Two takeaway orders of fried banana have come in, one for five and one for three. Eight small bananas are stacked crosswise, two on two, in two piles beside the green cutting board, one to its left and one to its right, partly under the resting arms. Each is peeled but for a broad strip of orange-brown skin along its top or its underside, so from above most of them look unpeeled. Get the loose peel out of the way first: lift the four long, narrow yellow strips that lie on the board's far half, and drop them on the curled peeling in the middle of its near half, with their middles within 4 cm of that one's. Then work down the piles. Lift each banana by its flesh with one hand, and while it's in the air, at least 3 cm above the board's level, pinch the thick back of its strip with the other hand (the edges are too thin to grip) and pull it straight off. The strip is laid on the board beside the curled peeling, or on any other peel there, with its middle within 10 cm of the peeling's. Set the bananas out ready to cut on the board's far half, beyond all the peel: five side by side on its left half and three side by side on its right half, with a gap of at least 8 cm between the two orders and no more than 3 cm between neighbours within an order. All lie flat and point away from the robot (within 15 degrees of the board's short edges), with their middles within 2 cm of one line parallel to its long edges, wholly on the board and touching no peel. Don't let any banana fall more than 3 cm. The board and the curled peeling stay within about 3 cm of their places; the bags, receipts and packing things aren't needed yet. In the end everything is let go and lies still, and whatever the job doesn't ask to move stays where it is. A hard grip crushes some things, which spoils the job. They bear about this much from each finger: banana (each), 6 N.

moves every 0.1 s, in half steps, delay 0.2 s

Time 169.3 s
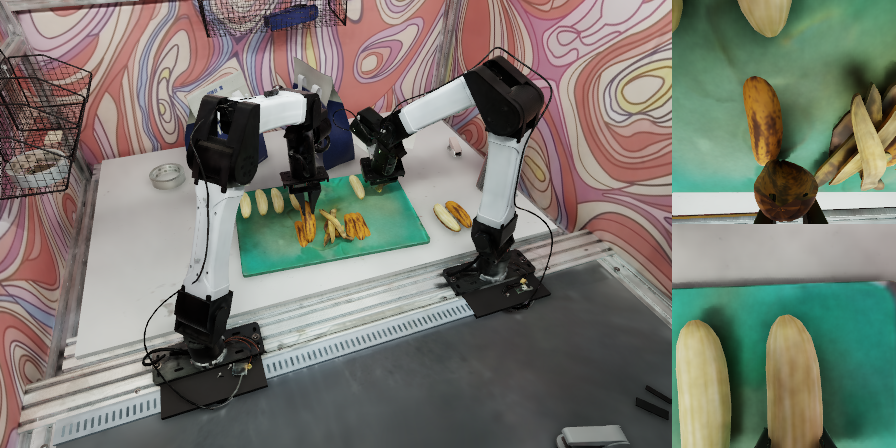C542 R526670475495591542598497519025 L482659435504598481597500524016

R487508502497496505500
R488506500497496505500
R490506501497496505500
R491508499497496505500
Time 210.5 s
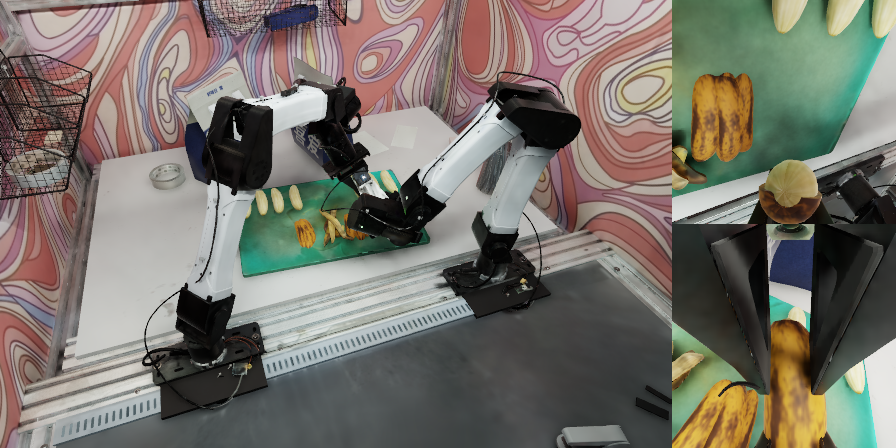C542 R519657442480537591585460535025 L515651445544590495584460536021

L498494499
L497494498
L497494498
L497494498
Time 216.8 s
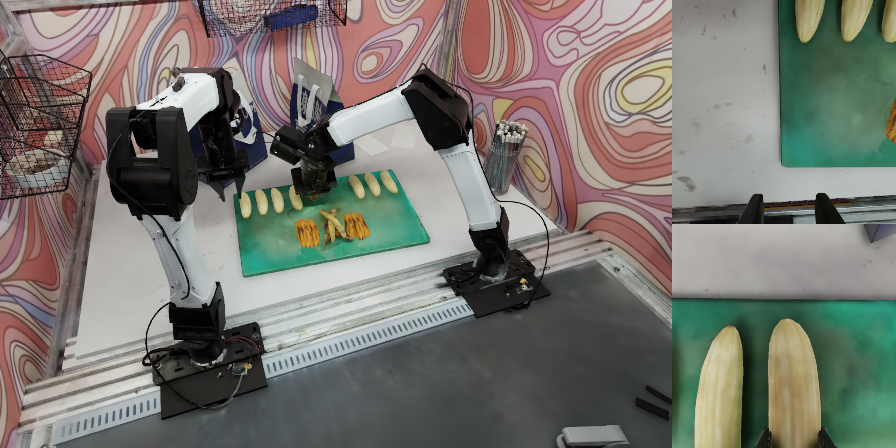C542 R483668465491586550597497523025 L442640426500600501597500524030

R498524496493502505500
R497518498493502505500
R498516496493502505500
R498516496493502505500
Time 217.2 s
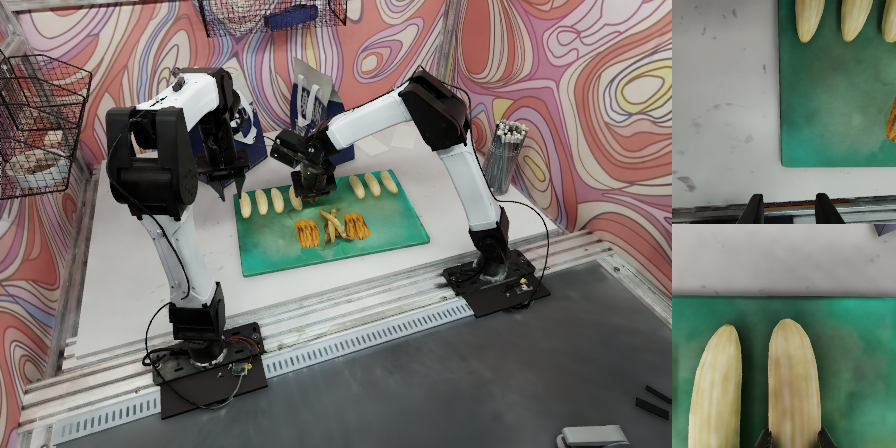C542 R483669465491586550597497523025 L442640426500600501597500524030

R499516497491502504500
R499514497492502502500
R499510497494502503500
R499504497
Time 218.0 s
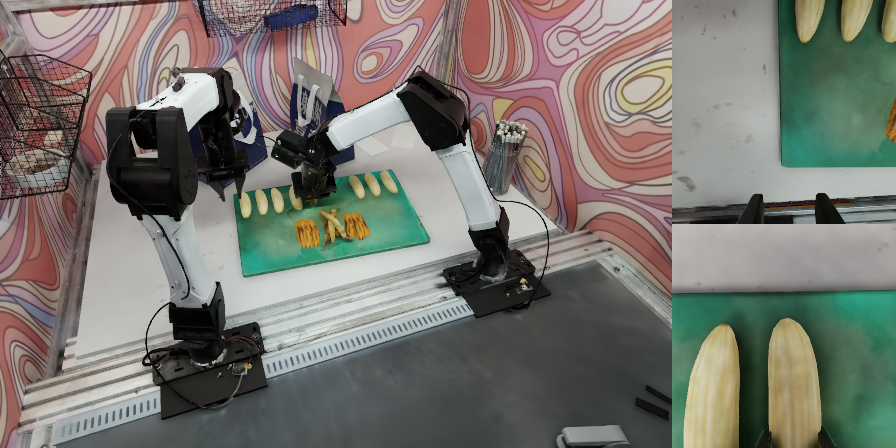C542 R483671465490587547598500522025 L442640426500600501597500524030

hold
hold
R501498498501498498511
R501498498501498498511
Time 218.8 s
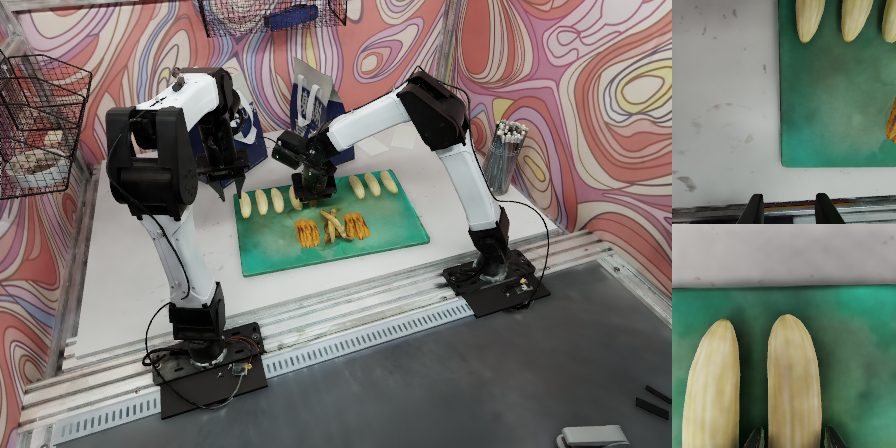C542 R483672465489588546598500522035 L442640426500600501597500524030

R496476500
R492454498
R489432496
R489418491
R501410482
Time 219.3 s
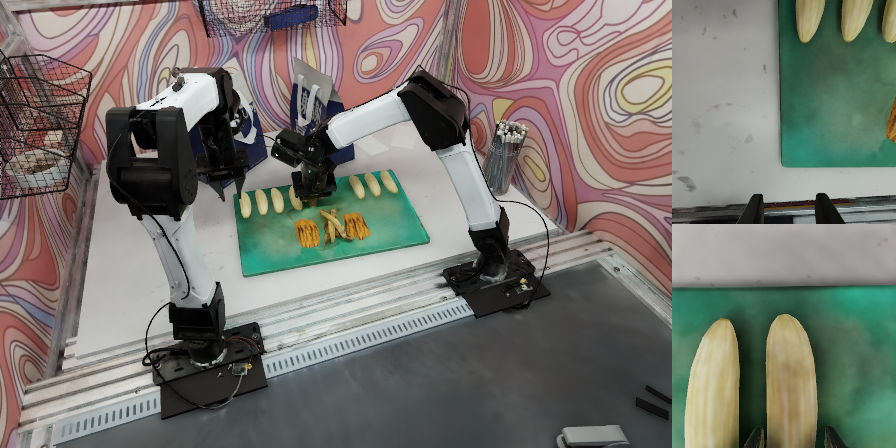C542 R482668465490588546598499522035 L442640426500600501597500524030

R511404476
R529406482
R537410491504502505500
R548414497506502506500
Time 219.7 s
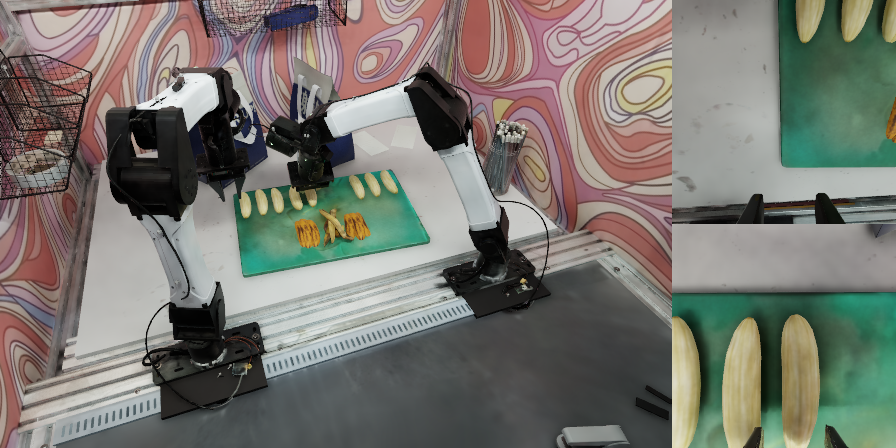C542 R483658462491589545597499523035 L442640426500600501597500524030

R558420499505502503500
R547444499
R532464505
R518482506
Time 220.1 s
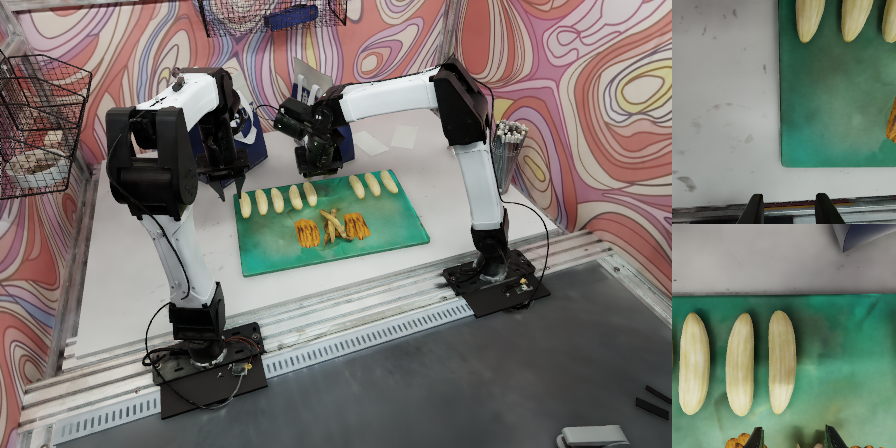C542 R489648460489588546598501522035 L442640426500600501597500524030

R513488505
R511488504
R510486506
R509486505
R506484506
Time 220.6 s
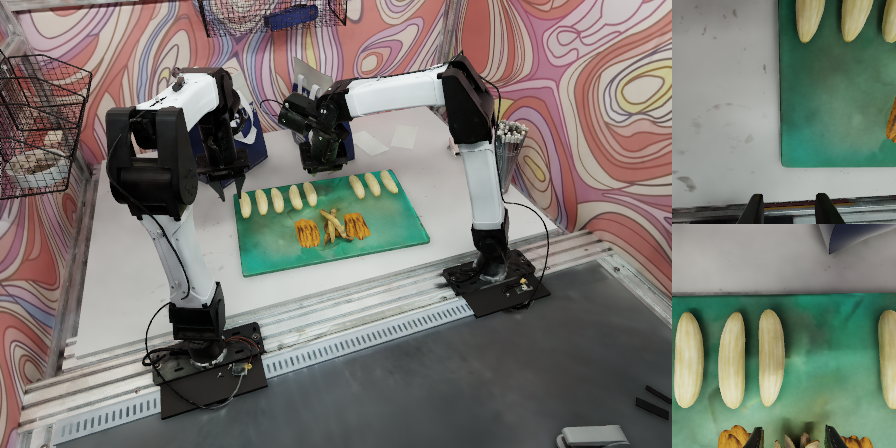C542 R490648460490588546598500522035 L442640426500600501597500524030

R502488504
R502494501
hold
hold
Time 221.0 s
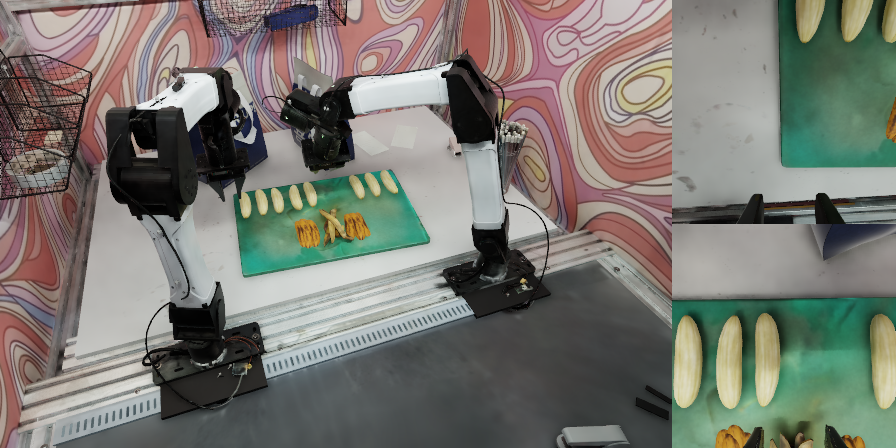C542 R491646461489588547598500522035 L442640426500600501597500524030

hold
hold
hold
hold
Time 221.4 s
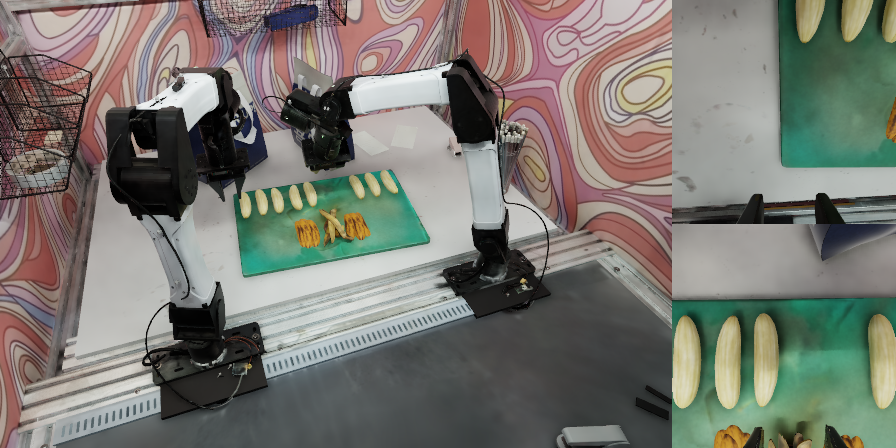C542 R491646461490588547598500522035 L442640426500600501597500524030

hold
hold
hold
hold
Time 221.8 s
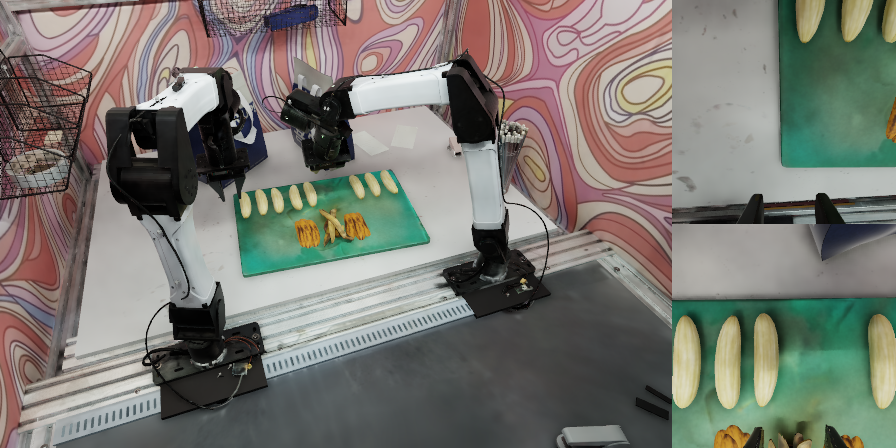C542 R491646461490588547598500522035 L442640426500600501597500524030

hold
hold
hold
hold
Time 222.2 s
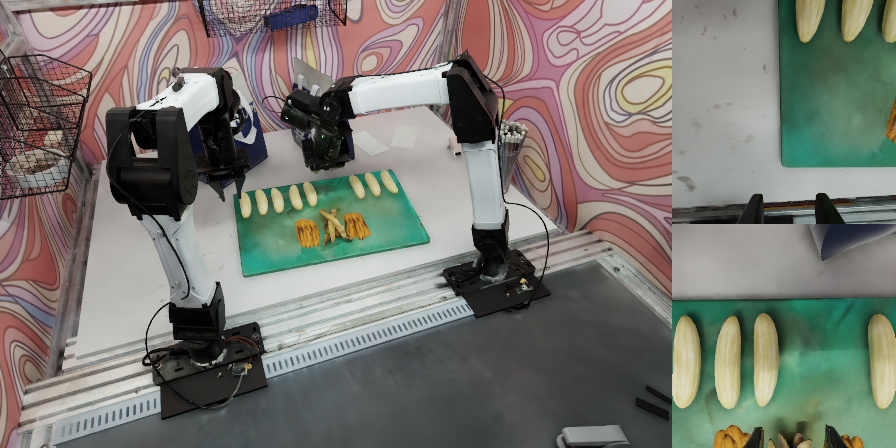C542 R491646461490588547598500522035 L442640426500600500597500524030

done
